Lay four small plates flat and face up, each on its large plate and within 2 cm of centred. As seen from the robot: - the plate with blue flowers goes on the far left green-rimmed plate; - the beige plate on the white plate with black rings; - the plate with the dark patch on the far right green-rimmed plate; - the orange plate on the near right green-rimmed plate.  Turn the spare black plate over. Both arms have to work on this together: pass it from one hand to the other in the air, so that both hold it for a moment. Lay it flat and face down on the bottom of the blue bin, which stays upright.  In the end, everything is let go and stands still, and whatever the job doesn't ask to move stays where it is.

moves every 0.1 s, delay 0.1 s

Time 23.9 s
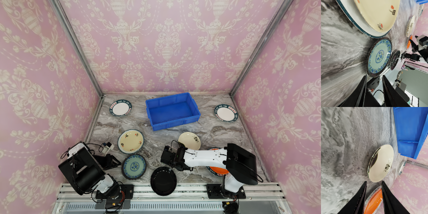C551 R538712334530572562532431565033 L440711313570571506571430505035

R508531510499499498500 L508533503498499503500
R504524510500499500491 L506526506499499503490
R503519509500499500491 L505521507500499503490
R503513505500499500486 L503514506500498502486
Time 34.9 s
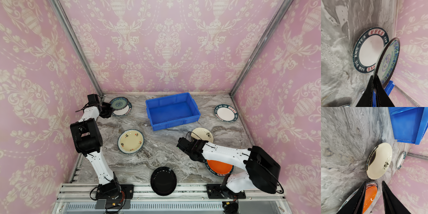C551 R560707342536573558536431563035 L412700411527573563522432570006

L497494508504500502495
L499497504
L499498503
L499498503
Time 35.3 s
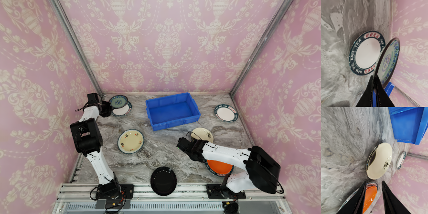C551 R560707342536573558536431563035 L412699412526572564523431568006

L499498503
L499498503
L499498503
L499498503
L499498502
L499498502
L500498501
hold
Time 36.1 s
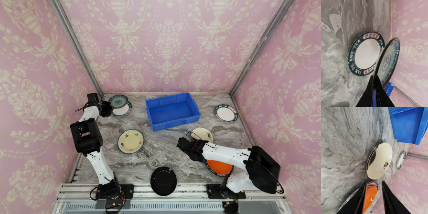C551 R560707342536573558536431563035 L412699413525571565523430568006

hold
R501504501 L499503500
R501508502 L499508500
R502517504 L498520499
R502524506 L497531496499500501495
R503527508500500502500 L497540493
R501527511500500503500 L497543492
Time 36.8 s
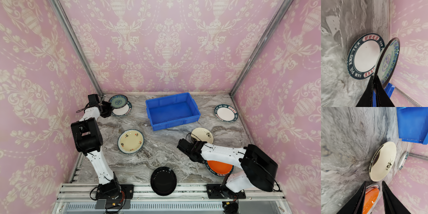C551 R562714342539573557534432565035 L411704413525571566524430567006

R498523513501500504500 L496536494
R497520514502500505500 L497529495
R497515513502499504488 L497522496
R498512511502499504488 L497520496
